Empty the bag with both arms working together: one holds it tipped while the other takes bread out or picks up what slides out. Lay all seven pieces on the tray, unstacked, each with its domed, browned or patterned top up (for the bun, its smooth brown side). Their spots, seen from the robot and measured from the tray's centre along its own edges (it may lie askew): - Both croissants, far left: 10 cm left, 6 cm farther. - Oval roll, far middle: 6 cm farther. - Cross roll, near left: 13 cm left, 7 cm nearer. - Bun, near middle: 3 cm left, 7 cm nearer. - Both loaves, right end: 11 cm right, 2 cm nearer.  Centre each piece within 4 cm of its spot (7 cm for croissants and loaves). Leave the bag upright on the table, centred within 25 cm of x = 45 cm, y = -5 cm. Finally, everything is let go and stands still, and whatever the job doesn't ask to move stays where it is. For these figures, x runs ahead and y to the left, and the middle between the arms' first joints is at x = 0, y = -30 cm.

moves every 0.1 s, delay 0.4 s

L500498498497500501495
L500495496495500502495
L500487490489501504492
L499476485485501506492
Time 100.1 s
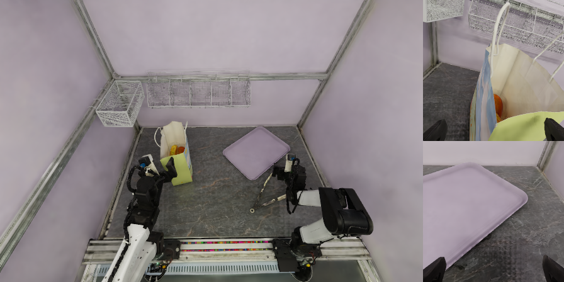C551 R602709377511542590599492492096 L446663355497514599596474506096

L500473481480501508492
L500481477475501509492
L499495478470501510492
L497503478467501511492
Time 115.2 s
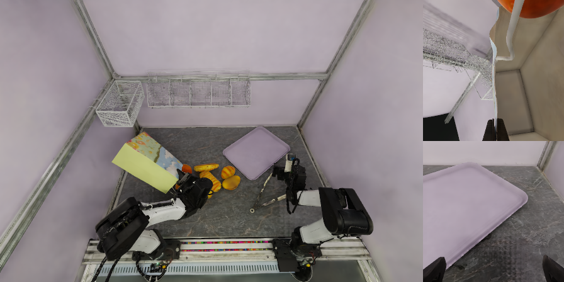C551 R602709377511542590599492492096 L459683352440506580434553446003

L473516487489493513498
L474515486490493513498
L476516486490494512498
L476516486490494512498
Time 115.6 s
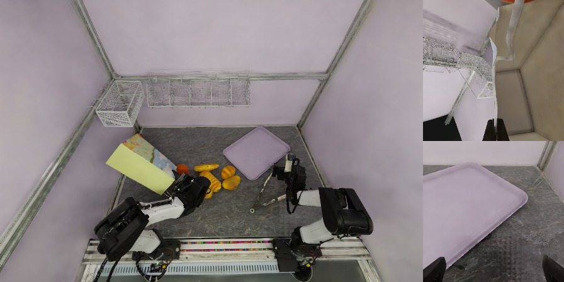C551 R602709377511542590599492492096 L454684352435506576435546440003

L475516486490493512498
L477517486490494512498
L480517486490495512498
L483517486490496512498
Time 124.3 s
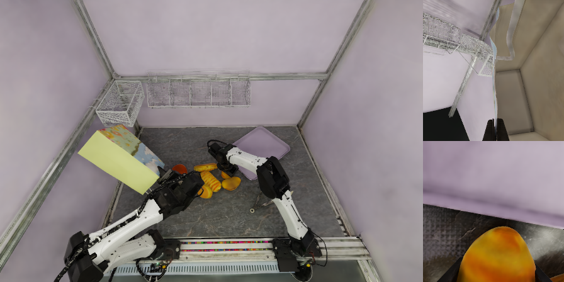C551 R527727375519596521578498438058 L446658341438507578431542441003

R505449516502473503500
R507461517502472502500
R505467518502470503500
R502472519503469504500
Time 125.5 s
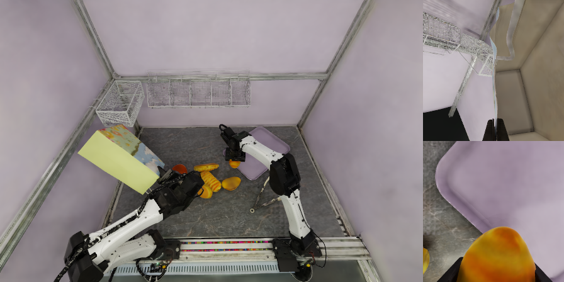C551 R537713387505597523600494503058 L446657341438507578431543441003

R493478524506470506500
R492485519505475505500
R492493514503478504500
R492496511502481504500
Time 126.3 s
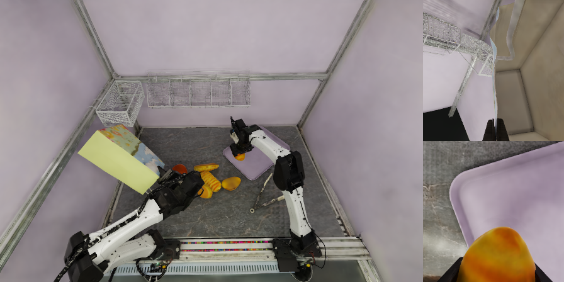C551 R541711396492597522590497544058 L446657341438507578431543441003

R493491507502488504500
R493491506502491504500
R493490505502493504500
R492490503502495504500
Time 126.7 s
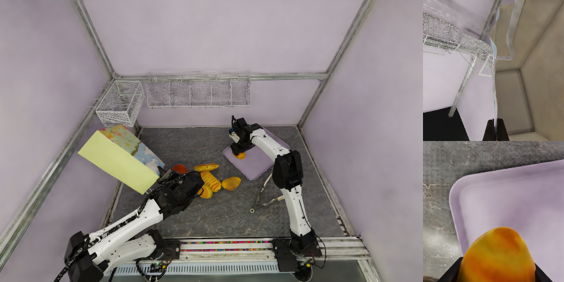C551 R541711399489597522584497553058 L446657341438507578431543441003

R491489503502496504500
R491489503502497504500
R491489503502497504500
R492490503502498504500
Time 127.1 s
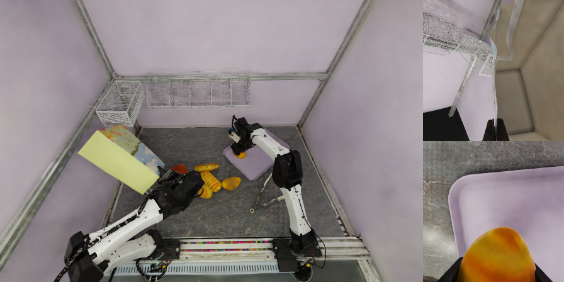C551 R542712400488597521581497558058 L446657341438507578431543441003

R494494501501498503500
R497496500
R498497500
R499497501
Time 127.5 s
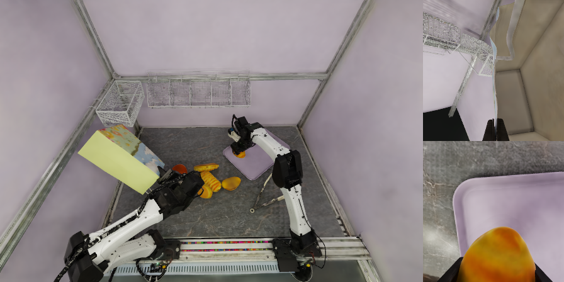C551 R540710400485596522580499559058 L446657341438507578431543441003

R499497501
R500498501
hold
hold
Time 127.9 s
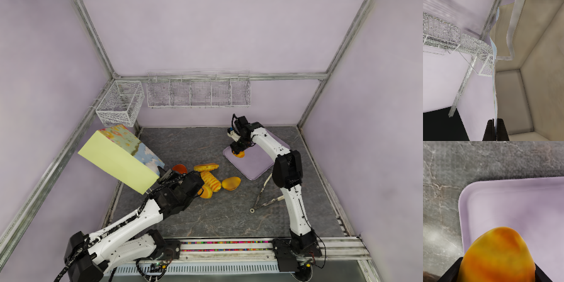C551 R540710400484596522580500560058 L446657341438507578431543441003

hold
R498505503
R496510507
R493523511
R491536513
R493544510
R495543508
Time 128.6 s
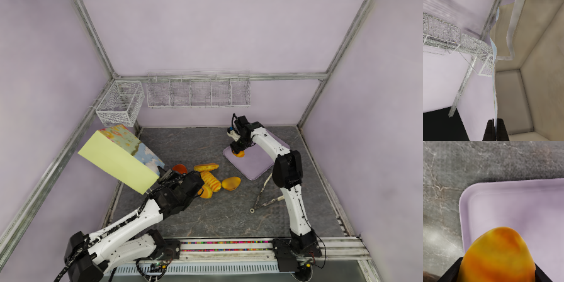C551 R539709401483596523580500560058 L446657341438507578431543441003

R497532506
R498526503
R499520502
R499517501
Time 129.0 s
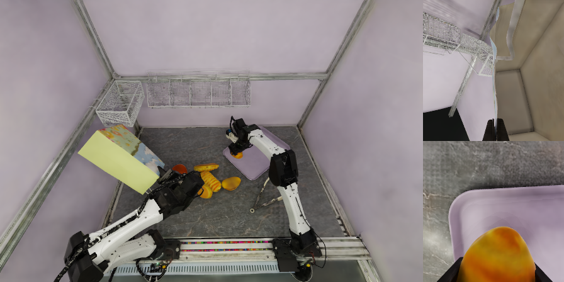C551 R538719404484596521580500560058 L446657341438507578431542441003

R500514500499501499523
R500513499499501499523
R501512497498501499514
R501510497
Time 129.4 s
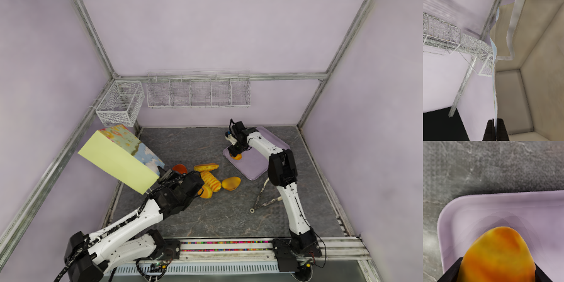C551 R537723405483596523580499560062 L446657341438507578431542441003

R503499493499501500500
R506488490499501501500
R505471482501502505500
R501448478505503509500
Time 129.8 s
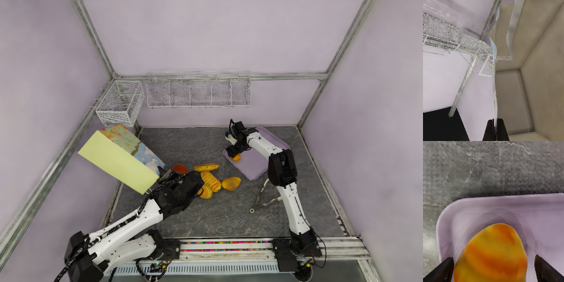C551 R537723405483596524580499560081 L446657341438507578431542441003

R490438474509503512500
R480440476511504514500
R477457478510504512500
R471476472507503511500
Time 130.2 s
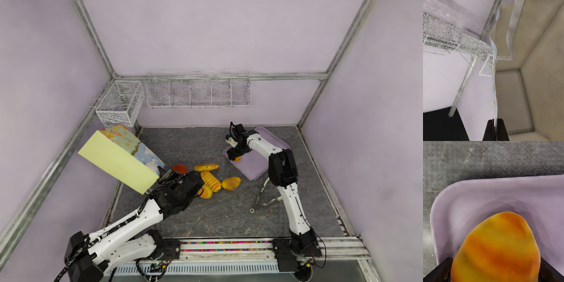C551 R539724399483597519580502560081 L446657341438507578431542441003

R470486469505503510500
R471486470505504510500
R470481472507504511500
R469479473509505511500
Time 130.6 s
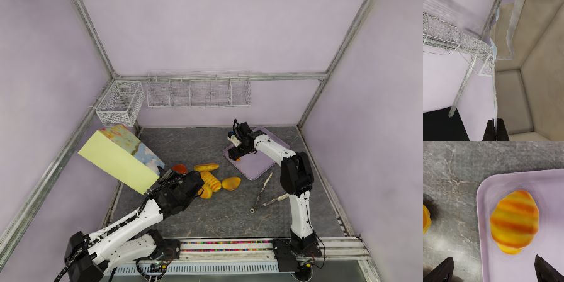C551 R535710391474593527581505559081 L446657341438507578431542441003

R470480473509505511500
R470482473508506511500
R472484474508506511500
R474485475508507510500
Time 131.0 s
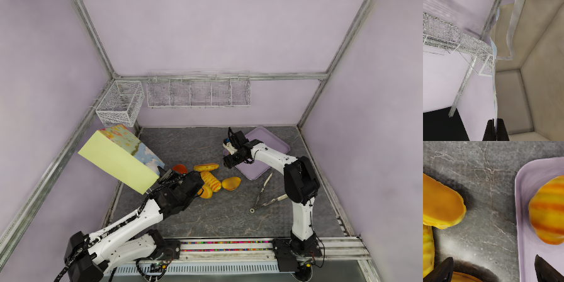C551 R526711378469591528580509559081 L446657341438507578431542441003

R476486478508507510500
R479486484508507510500
R483487489508507509500
R487487493508506508500
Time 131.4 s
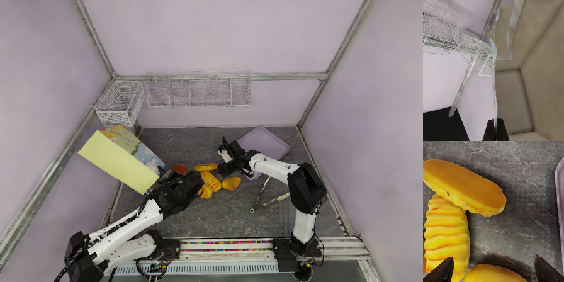C551 R517711366463588530580513559081 L446657341438507578431543441003

R489486495507506507500
R491485497506505507500
R492485499506505506500
R493486499506504506500
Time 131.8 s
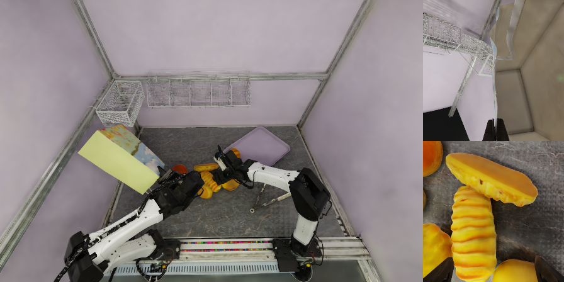C551 R511712359459585534580516558081 L446657341438507578431543441003

R493487498506504505500
R494488497505504505500
R494487498505504505500
R496486500505503505500
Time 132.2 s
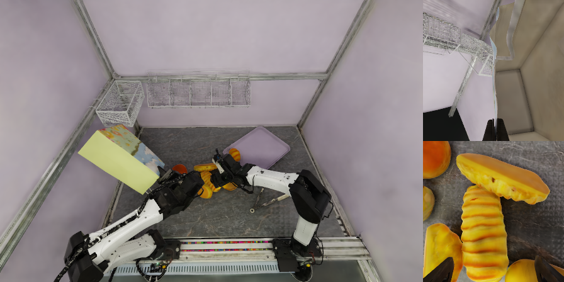C551 R508712356458583536581517557081 L446657341438507578431543441003

R498486502505503505500
R499486503505503504500
R499486503505503504500
R499486504505503504500
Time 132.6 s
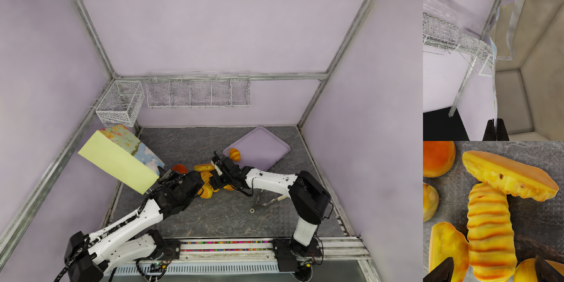C551 R507712354457583536581517556081 L446657341438507578431543441003

R498486503505503504500
R498487503504503504500
R498491503503502503500
R500497502
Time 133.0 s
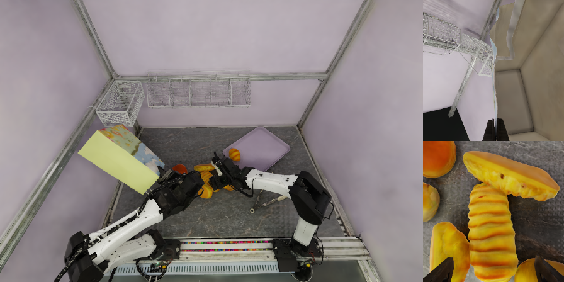C551 R507712354457582537581517556081 L446657341438507578431543441003

hold
R501502500
hold
hold
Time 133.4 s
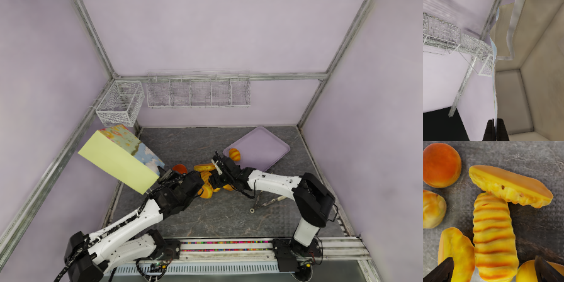C551 R506708355455579542582518555081 L446657341438507578431543441003

R496505504499501499510
R491509508499501499510
R483518515499503499510
R474527522499504499505
R475526520500504500500
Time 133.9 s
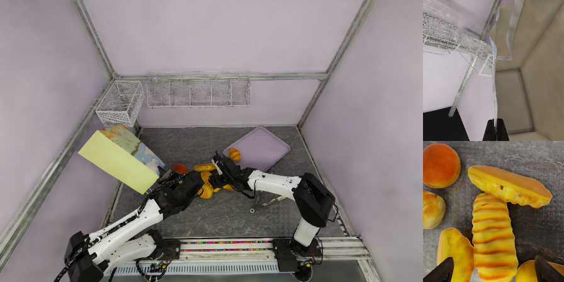C551 R507708355455579542582518555085 L446657341438507578431543441003

R477528519
R477528519
R478525519
R481524516
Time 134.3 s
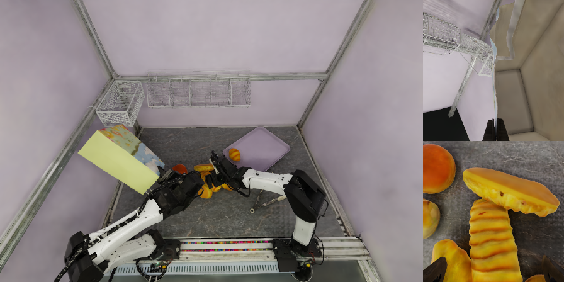C551 R502715360457580542584517552095 L446657341438507578431543441003

R487516512501501501495
R490512509500500500495
R494510506500500499492
R496510504499500499492
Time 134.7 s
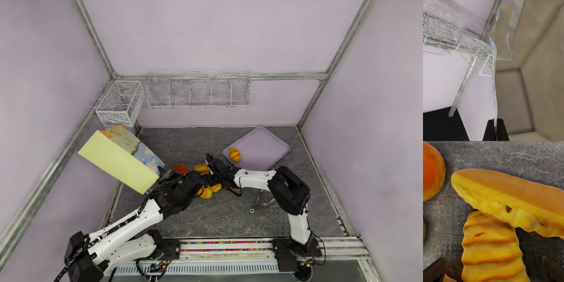C551 R497723364457580543584518551095 L446657341438507578431543441003

R497509503499500498492
R497509503499500498492
R497509503499500498492
R497509502499500498492
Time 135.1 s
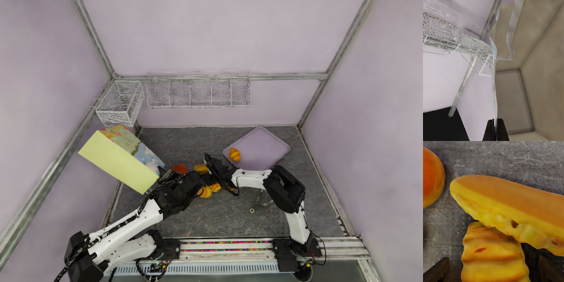C551 R495723365456579544584518551084 L446657341438507578431543441003

R499508502499500498492
R502505501499500499492
R507500504499500499492
R512497507499500499492
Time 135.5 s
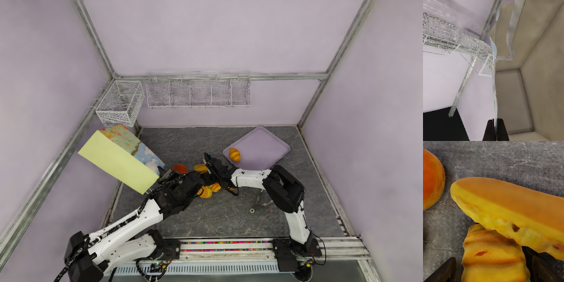C551 R494724366457579544584518551073 L446657341438507578431543441003

R515482507501499500492
R518466507503498501492
R521447505505497503492
R523430503508496505492
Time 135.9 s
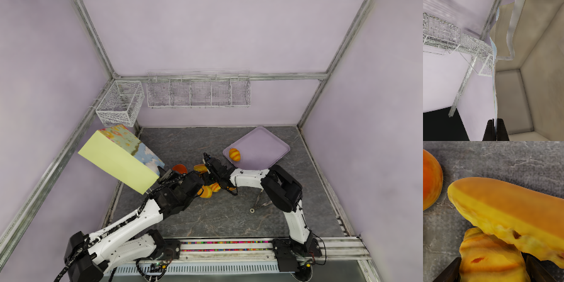C551 R494725366457579544584518550061 L446657341438507578431543441003

R529437506507496505492
R535453509506496504492
R536475509502496501492
R539490509500496499492
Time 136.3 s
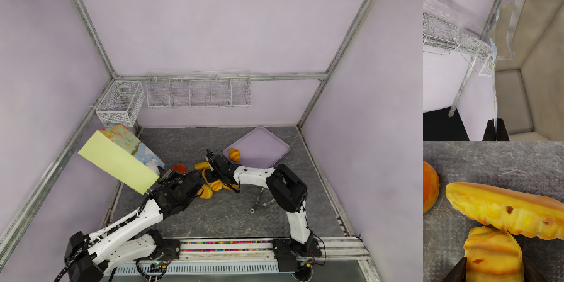C551 R499715370456577547585518550049 L446657341438507578431543441003

R538491509500495499492
R539487510501494501492
R528486505502494502495
R527485506502494502500
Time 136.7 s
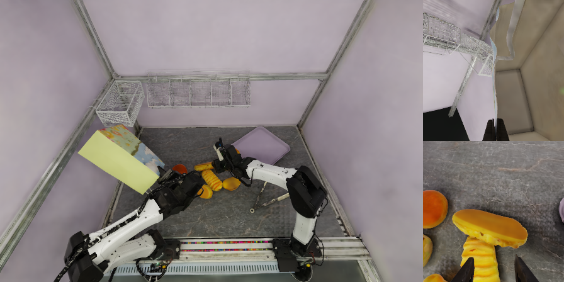C551 R509703376454572551585518550037 L446657341438507578431543441003

R528487507502494502500
R534487510502494502500
R528488506502495502500
R528487506503495502500
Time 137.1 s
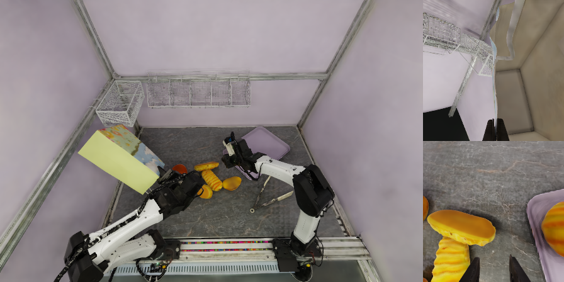C551 R521702382455573552585518550030 L446657341438507578431543441003

R527488506503494502500
R533489509503493503500
R526489505502494502500
R526489507503494502500
